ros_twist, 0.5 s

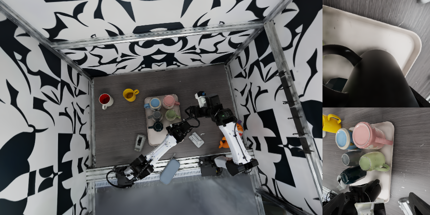R 355 -160 238, 26 46 -85, 6 -88 -46, 93. L 223 -36 76, 0 0 -100, -97 -26 0, 81. Camera 232 55 1088, 19 -3 -98, -12 -99 1

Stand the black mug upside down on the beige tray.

right_twist: {linear: {x: 0.002, y: 0.000, z: 0.000}, angular: {x: 0.00, y: -0.01, z: 0.00}}
right_gripper: {position: 0.094}
left_twist: {linear: {x: 0.009, y: 0.000, z: -0.022}, angular: {x: -0.04, y: -0.03, z: 0.00}}
left_gripper: {position: 0.063}
